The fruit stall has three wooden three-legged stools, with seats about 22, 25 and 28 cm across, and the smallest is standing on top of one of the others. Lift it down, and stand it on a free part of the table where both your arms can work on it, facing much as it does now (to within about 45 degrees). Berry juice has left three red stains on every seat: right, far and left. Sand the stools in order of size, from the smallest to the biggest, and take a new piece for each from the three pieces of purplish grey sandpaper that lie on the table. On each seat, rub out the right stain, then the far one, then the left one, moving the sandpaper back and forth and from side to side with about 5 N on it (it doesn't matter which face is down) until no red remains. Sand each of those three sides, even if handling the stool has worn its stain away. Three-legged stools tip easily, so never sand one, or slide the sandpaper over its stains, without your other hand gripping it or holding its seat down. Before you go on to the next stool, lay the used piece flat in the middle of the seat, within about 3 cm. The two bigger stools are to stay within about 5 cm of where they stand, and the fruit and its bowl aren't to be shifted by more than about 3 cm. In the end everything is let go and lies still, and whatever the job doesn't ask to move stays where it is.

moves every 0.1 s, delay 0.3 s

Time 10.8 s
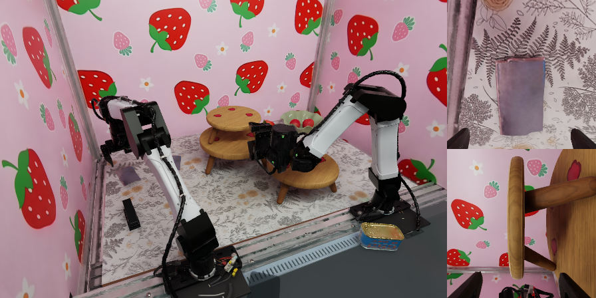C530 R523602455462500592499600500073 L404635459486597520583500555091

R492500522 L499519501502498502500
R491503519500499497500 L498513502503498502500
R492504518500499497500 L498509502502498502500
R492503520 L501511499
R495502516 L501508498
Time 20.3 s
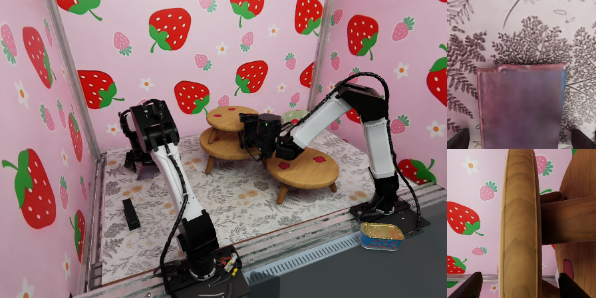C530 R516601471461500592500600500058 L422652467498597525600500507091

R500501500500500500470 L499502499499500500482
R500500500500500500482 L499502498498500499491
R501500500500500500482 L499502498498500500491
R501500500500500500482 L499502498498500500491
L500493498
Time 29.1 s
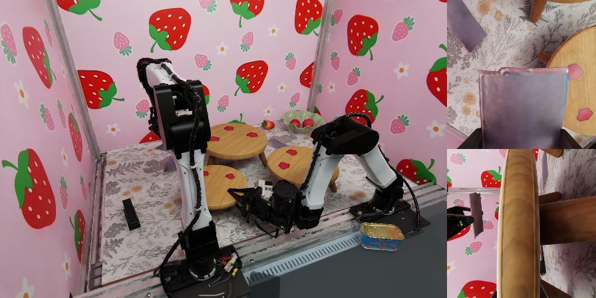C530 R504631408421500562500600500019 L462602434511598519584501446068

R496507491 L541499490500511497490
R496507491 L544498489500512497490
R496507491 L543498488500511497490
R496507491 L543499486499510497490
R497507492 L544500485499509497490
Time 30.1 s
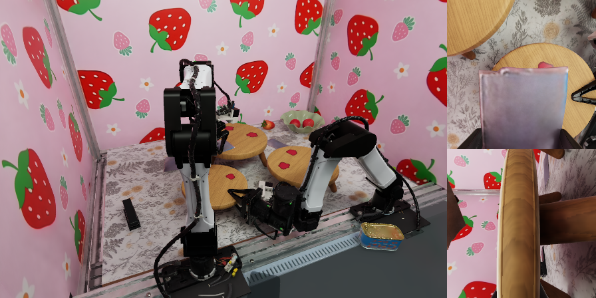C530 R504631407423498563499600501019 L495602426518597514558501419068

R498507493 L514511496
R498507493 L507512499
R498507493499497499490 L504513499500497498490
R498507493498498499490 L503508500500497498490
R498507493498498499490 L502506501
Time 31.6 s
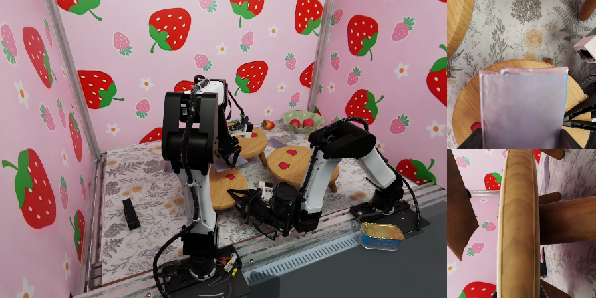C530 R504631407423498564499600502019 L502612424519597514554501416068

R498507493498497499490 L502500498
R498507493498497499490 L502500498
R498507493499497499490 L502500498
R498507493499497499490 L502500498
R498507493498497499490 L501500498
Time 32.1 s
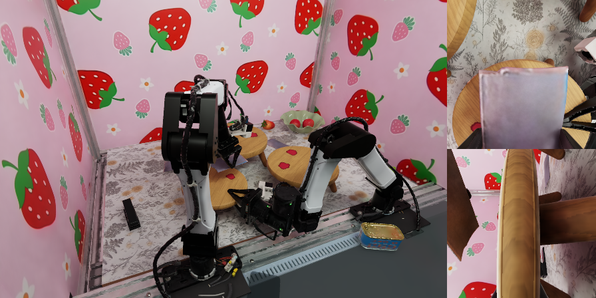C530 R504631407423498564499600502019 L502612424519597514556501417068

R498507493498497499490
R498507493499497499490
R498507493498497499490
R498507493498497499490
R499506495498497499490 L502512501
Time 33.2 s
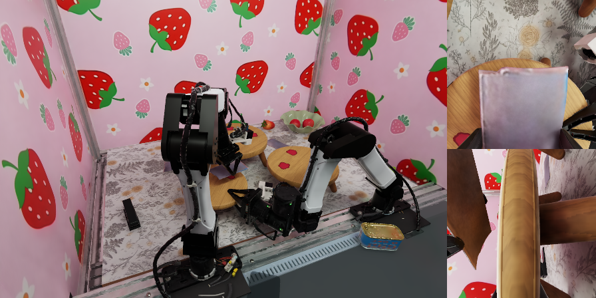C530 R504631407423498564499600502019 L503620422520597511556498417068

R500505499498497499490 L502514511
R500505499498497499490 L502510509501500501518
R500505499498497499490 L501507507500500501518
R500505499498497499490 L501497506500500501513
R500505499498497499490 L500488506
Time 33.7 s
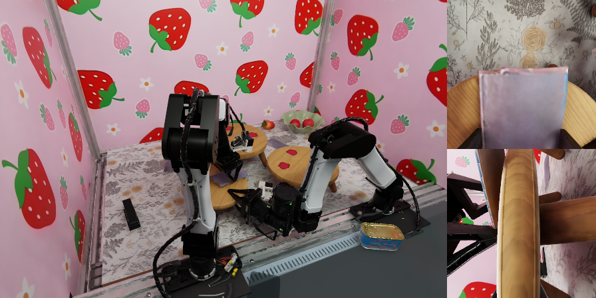C530 R504631407423498564499600502019 L504626424521597513556499417071

R500505499498497499490 L500486506
R500505500498497499490 L500486506
R500505499498497499490 L500492503
R500505499498497499490 L499497502496500504460
R500505499498497499490 L500499503493500507460
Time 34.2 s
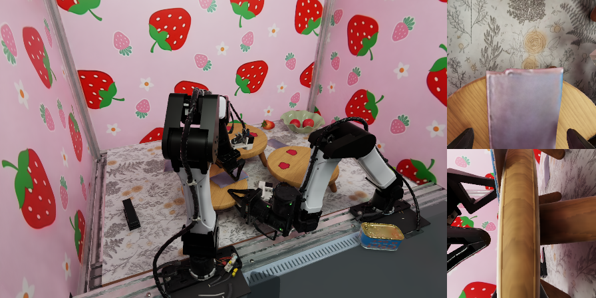C530 R504631407423498564499600502019 L504623425521597514556500417084

R500505499498497499490 L499502505491500511460
R500505499498497499490 L497506503489500513460
R500505499498497499490 L494508501489499514464
R500505499498497499490 L493508500489499515486
R500505499498497499490 L492509501489499515500
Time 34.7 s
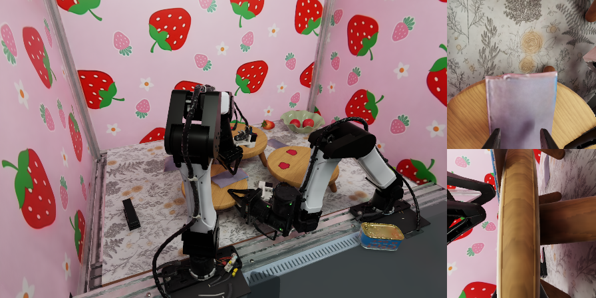C530 R504631407423498564499600502019 L506623425516599506554497416015

R500505499498497499490 L492510501489499516500
R500505499498497499490 L492507500491499512500
R500505499498497499490 L492507500494499509500
R500505499498497499490 L492507500497499507500
R500505499498497499490 L493507501498499506500
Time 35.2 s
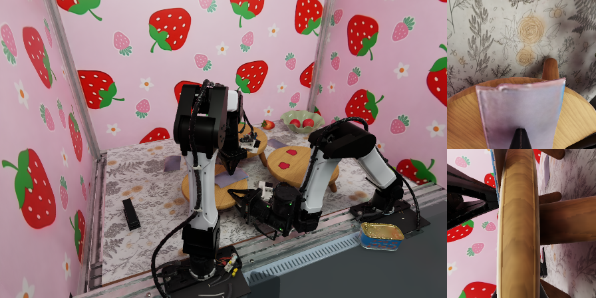C530 R504631407423498564499600502019 L506626425503600495555494417000

R500505499498497499490 L494506501498500505500
R500505499498497499490 L494506500498500505500
R500505499498497499490 L494506500498500505500
R500505499498497499490 L494507500498500505500
R500505499498497499490 L494506500497500505500
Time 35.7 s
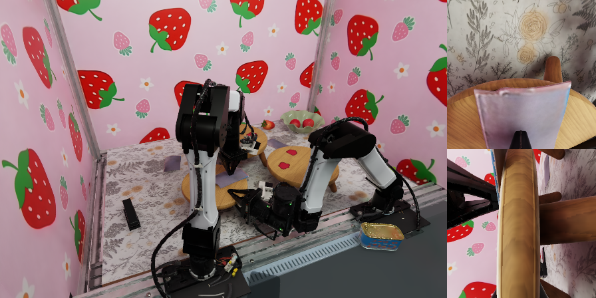C530 R504631407423498564499600502019 L506626425502600494556494417000

R500505499498497499490 L494506499497500505500
R500505499498497499490 L495506500498500504500
R500505499498497499490 L495506500498500503500
R500505499498497499490 L495506500498500503500
R500505499498497499490 L496506500498500503500
R500505499498497499490 L502506488495501502500
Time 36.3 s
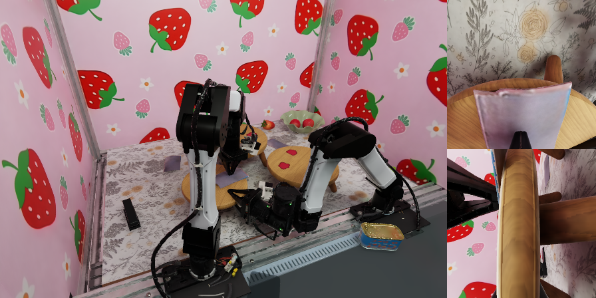C530 R504631407423498564499600502019 L506626425500600493555494417000

R500505499498497499490 L507505476492501501500
R500505499498497499490 L512505467490500500500
R500505499498497499490 L516505457487500498500
R500505499498497499490 L507503474490500498500
R500505499498497499490 L496503494493499499500
R500505499498497499490 L490502506496499499500
R500505499498497499490 L484502519499499500500
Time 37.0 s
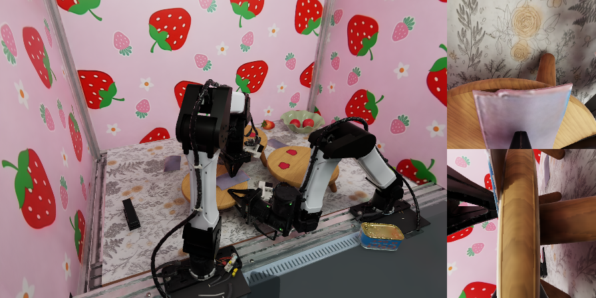C530 R504631407423498564499600502019 L508627421497600493555496416000

R500505499498497499490 L478502531504500503500
R500505499498497499490 L478502533506500504500
R500505499498497498490 L477502538510501505500
R500505499498497498490 L476502544512501506500
R500505499498497498490 L488503525508502504500
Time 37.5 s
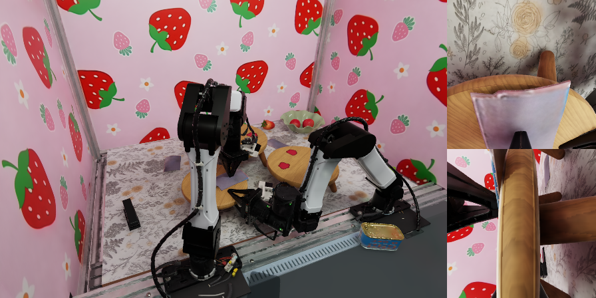C530 R504631408423498563499600502019 L505626425499599488557491419000

R500505499498497499490 L500504505504502502500
R500505499499497499490 L509505489500503500500
R500505499499497499490 L515505476497503498500
R500505499499497499490 L521505463492502496500
R500505499499497499490 L522505462490501495500
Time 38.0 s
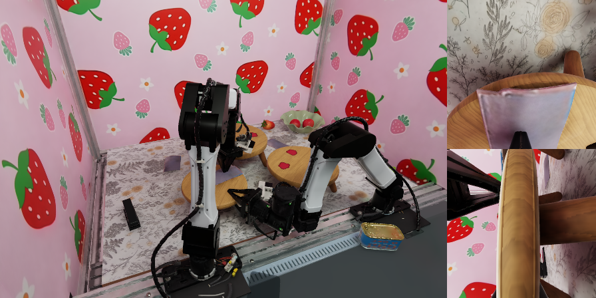C530 R504631408423498563499600501019 L501627429495600493557497418000

R500505499499497499490 L523503456487500494500
R500505499499497499490 L522504453485499493500
R500505499499497499490 L522504472489500492500
R500505499499497499490 L521502495494500492500
R500505499499497499490 L517501501495499493500
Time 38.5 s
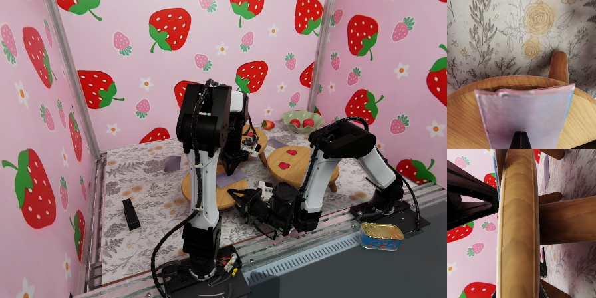C530 R504631408423498563499600501019 L506627423494600494555498417000

R500505499499497499490 L519501515499499492500
R500505499499497499490 L521500527503500491500
R500505499499497499490 L521500534507500490500
R500505499499497499490 L518500539510500490500
R500505499499497499490 L502501522507500494500
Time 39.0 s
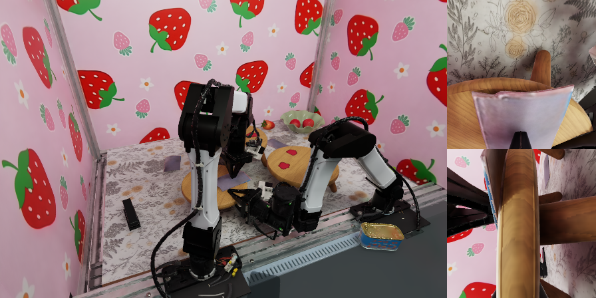C530 R504631408423498563499600501019 L508627422495599488555493417000

R500505499499497499490 L489502507504500498500
R500505499499497499490 L484503500502500500500
R500505499499497499490 L474503490499500503500
R500505499499497499490 L464503480496500507500
R500505499499497499490 L463504478495501508500
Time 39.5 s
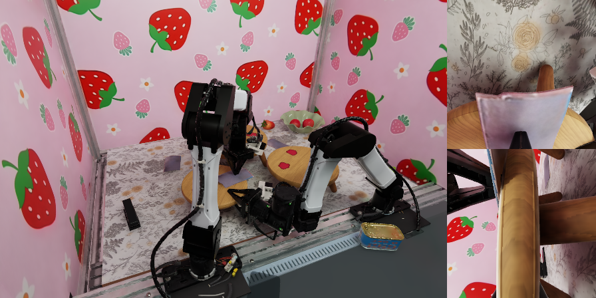C530 R504631408423498563499600501019 L510627426501600491556492417000

R500505499499497499490 L460504473493501510500
R500505499499497499490 L460503469491502511500
R500505499499497499490 L477503482493502508500
R500505499499497499490 L496502496496502504500
R500505499499497499490 L510501506498503501500
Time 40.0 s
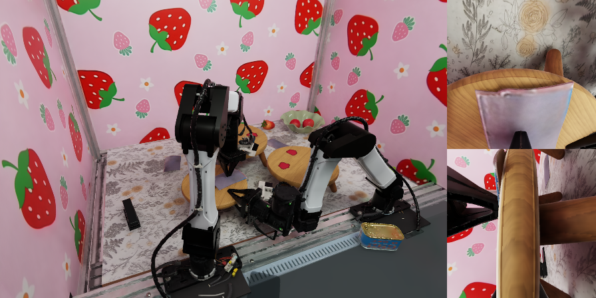C530 R504631408423498563499600501019 L502627423499600492557493418000

R500505499499497499490 L521501517501502498500
R500505499499497499490 L531501525505502495500
R500505499499497499490 L533501527507501492500
R500505499499497499490 L534500529508500490500
R500505499499497499490 L534499531509500488500
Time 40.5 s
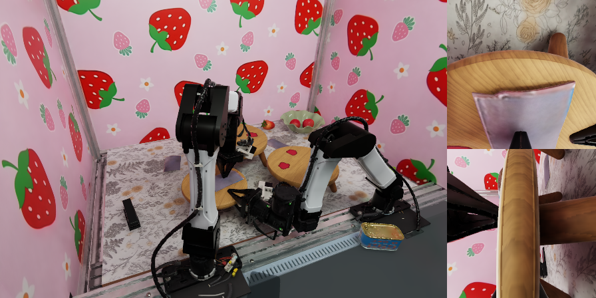C530 R504631408423498563499600501019 L502627423493599488556494417000

R500505499499497499490 L518500517506499492500
R500505499499497498490 L500502501502499496500
R500505499499497499490 L491502494500499498500
R500505499499497499490 L484503486498499500500
R500505499499497499490 L477503482496499503500
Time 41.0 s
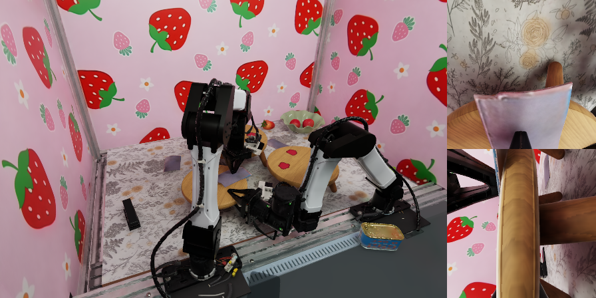C530 R504631408423498563499600501019 L508627428497600492555495416000

R500505499499497498490 L472503476493500505500
R500505499499497499490 L471502474492501506500
R500505499499497499490 L472502474491501507500
R500505499499497499490 L474503474491502507500
R500505499499497499490 L477503475491502507500
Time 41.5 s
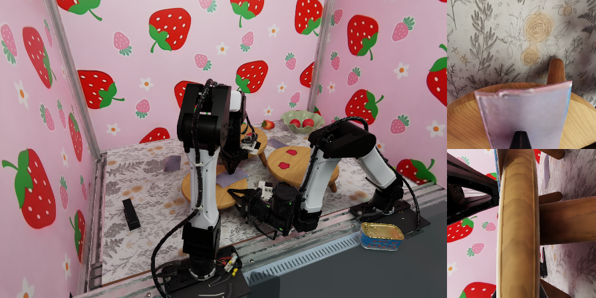C530 R504631408423498563499600501019 L505627426500600494557495418000

R500505499499497499490 L478502475491502507500
R500505499499497499490 L478503475491501507500
R500505499499497498490 L477503475490501507500
R500505499499497498490 L477503474490501507500
R500505499499497499490 L479503475490501507500
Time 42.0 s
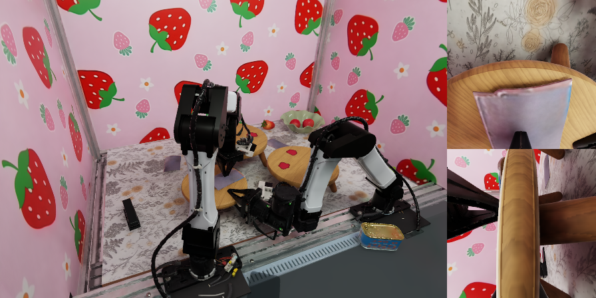C530 R504631408423498563499600501019 L501627423498600493557495418000

R500505499499497499490 L481503477490502507500
R500505499499497499490 L483502478491502507500
R500505499499497499490 L484502479491502506500
R500505499499497498490 L485502479491501506500
R500505499499497499490 L500500500500500500500
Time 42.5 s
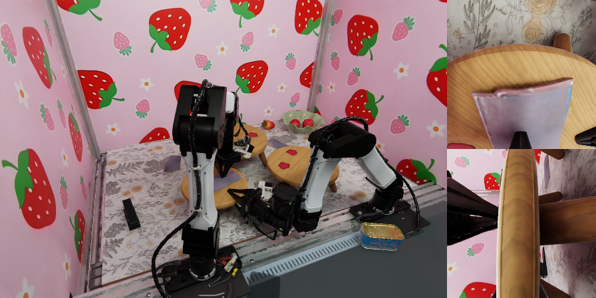C530 R504631408423498563499600501019 L499627422496600492557495418000

R500505499499497499490 L500500500
R500505499499497498490
R500505499499497498490
R500505499499497498490
R500505499499497499490
R500505499499497498490
R500505498499497498490
R500505499499497499490
R500505499499497499490
R500505499499497498490
R500505499499497498490
R500505499499497499490 L514502496497501499500
R500505499499497499490 L528504491495502497500
R500505499499497499490 L532505491494502496500
R500505499499497498490 L535505481492501494500
R500505498499497499490 L532505472490499493500
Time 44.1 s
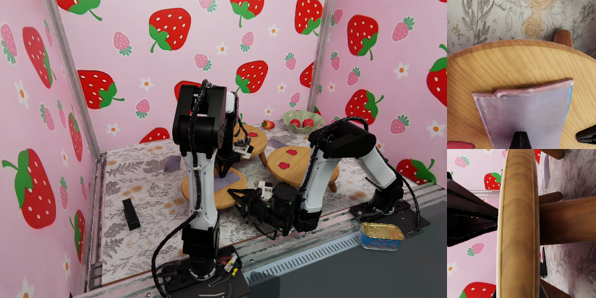C530 R504631408423498563499600501019 L499627421494599491556496417000

R500505499499497499490 L520506488493498494500
R500505499499497499490 L507506504496498494500
R500505499499497499490 L502506513498499495500
R500505499499497498490 L496505525501499496500
R500505499499497498490 L489504537505500499500
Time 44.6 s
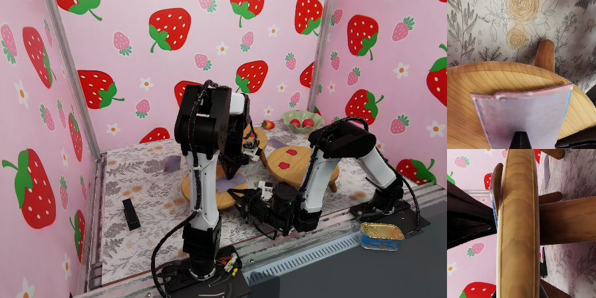C530 R504631408423498563499600501019 L505627419493599491555496417000

R500505499499497499490 L488503540508500501500
R500505499499497499490 L484503548512501503500
R500505498499497498490 L482502553515501505500
R501505498499497498490 L492502534511501503500
R501505498499497498490 L504504512506502501500
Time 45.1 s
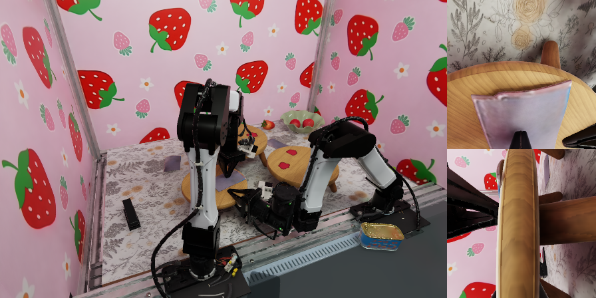C530 R504631408423498563499600501019 L502627423497599486557490418000

R501505498499497498490 L513504494502503499500
R501505498499497498490 L519504481498502498500
R501505498499497498490 L525504468494502496500
R501505498499497498490 L526504467491501494500
R501505498499497498490 L527502460488500493500
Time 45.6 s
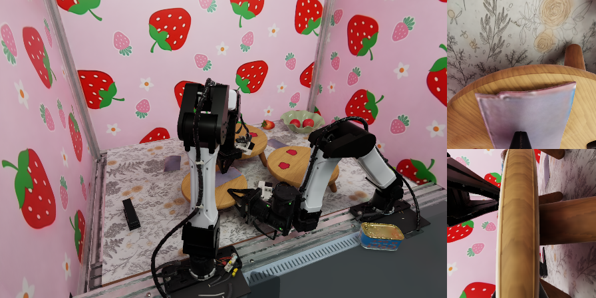C530 R504631408423498563499600501019 L500627428494600494556499417000

R501505498499497498490 L526503457486499492500
R501505498499497498490 L526501476490499492500
R501505498499497498490 L524501497494499492500
R501505498499497498490 L519501504495499493500
R501505498499497498490 L521501517499500492500
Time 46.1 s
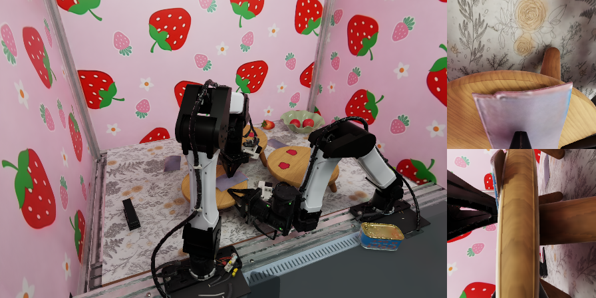C530 R504631408423498563499600501019 L507627421495600493554496416000

R501505498499497498490 L524500528504500491500
R501505498499497498490 L524500536507500490500
R501505498499497498490 L521500541510500490500
R501505498499497498490 L506501524507500494500
R501505498499497498490 L492503508503500498500
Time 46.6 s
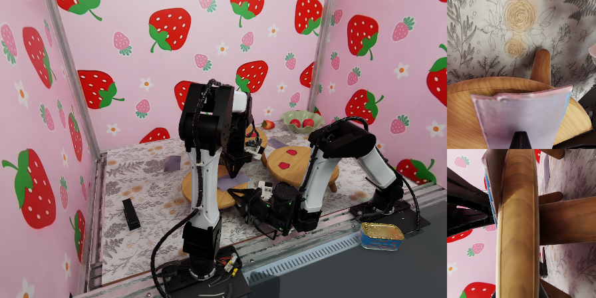C530 R504631408423498563499600501019 L508627423496599488555492417000

R501505498499497498490 L487504501501500500500
R501505498499497498490 L477504490499500503500
R501505498499497498490 L466504481496500507500
R501505498499497498490 L464504479495500509500
R501505498499497498490 L462504474492501511500
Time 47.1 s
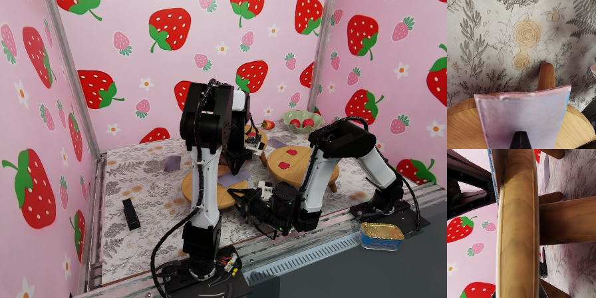C530 R504631408423498563499600501019 L509627426502600492555492417000

R501505498499498498490 L462503470490502511500
R501505498499497498490 L480503482492502508500
R501505498499497498490 L498503495494502505500
R501505498499497498490 L512504506497503502500
R501505498499497498490 L523503516500502499500
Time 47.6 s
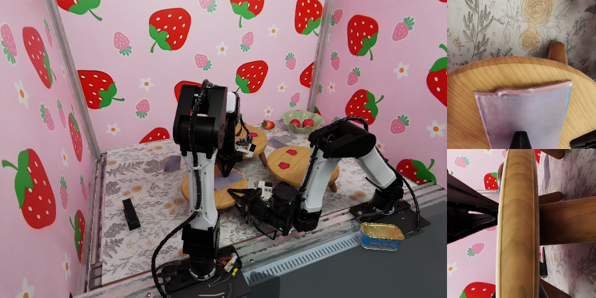C530 R504631408423498563499600501019 L500627422498600492557494418000

R501505498499497498490 L534503524503501495500
R501505498499498498490 L537502527505501492500
R501505498499498498490 L539502530508500489500
R501505498499498498490 L539502531509500487500
R501505498499497498490 L522502518506499491500
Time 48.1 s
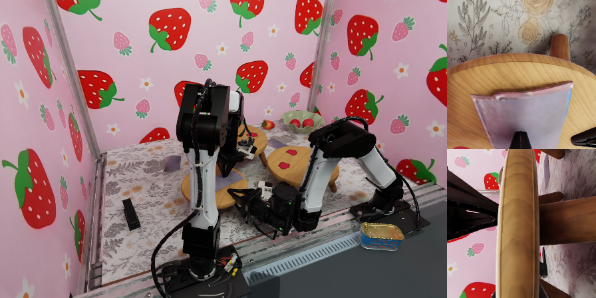C530 R504631408423498563499600501019 L503627424492599489555495417000

R501505498499497498490 L506504505502499495500
R501505498499497498490 L498505498500499497500
R501505498499498498490 L488505488497499499500
R501505498499497498490 L477505478494499503500
R501505498499497498490 L474505477493500504500
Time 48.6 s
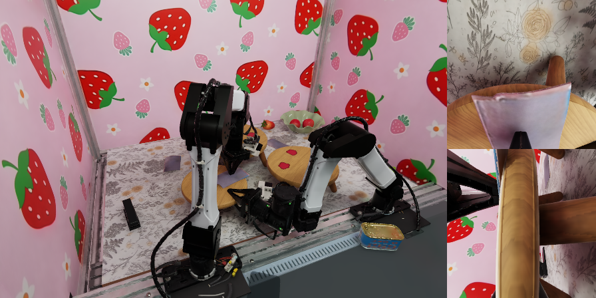C530 R504631408423498563499600501019 L506627426496600492555496417000

R501505498499497498490 L468505470490500508500
R501505498499498498490 L464505465488501510500
R501505498499498498490 L466505483493501508500
R501505498499498498490 L469505502497502505500
R501505498499498498490 L476504511500502503500
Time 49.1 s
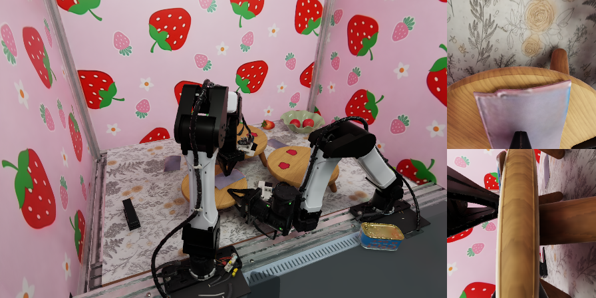C530 R504631408423498563499600501019 L501627424499600494557496418000

R501505498499498498490 L476504516500502503500
R501505498499498498490 L473504518500502503500
R501505498499498498490 L478503516500502504500
R501505498499498498490 L477503517501502504500
R501505498499498498490 L478503518501503504500
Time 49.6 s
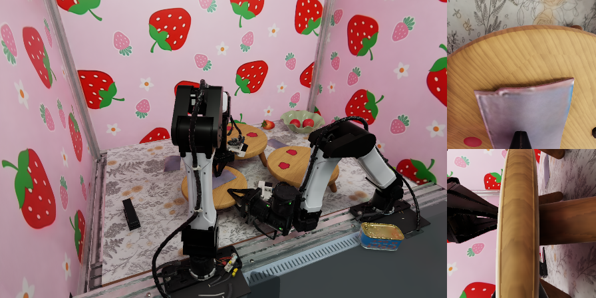C530 R504631408423498563499600501019 L493627424499600492558494418000

R501505498499498498490 L476503519501502504500
R501505498499498498490 L481504517502502504500
R501505498499498498490 L483505516502502504500
R501505498499498498490 L484505516503502504500
R501505498499498498490 L483505518503501504500
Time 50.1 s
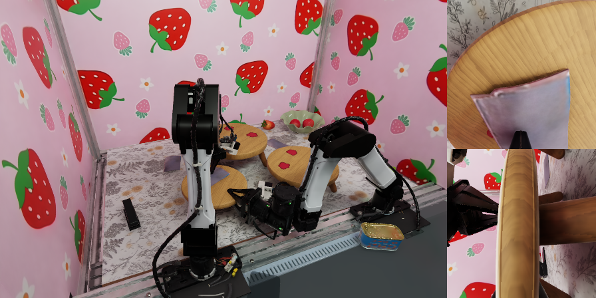C530 R504631408423498563499600501019 L488627427499600490557492418000

R501505498499498498490 L482504519503501504500
R501505498499498498490 L482504519503501504500
R501505498499498498490 L483505519503501503500
R501505498499498498490 L486505517503501503500
R501505498499498498490 L488505516503501503500
